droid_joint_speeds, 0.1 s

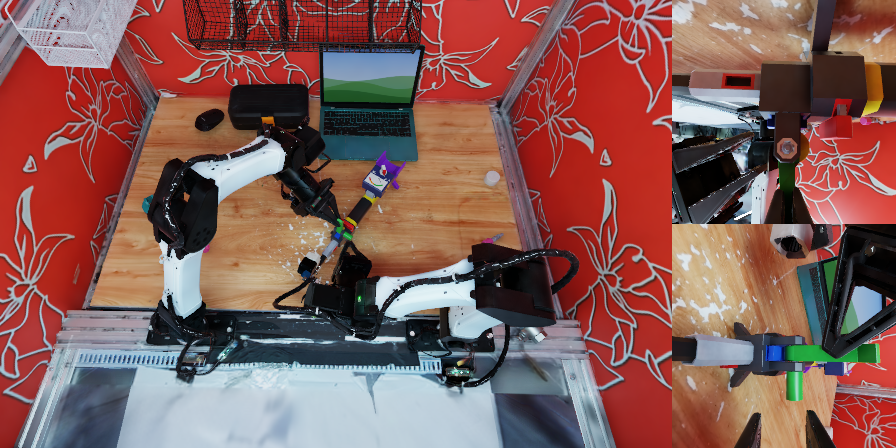R joints 85 86 38 -21 65 -6, 172 -59 98, 91 7 -40, 40 -26 88, 26. L joints -35 117 92 -65 53 -93, 236 -31 125, -45 -65 -60, 83 -55 -3, 8. Camera -154 -33 869, 46 0 -89, 2 -100 1

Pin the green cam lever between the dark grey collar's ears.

[-0.02, 0.00, -0.01, 0.03, -0.01, -0.01, 0.72, 0.00, 0.00, 0.00, 0.00, 0.00, 0.00, 0.96]
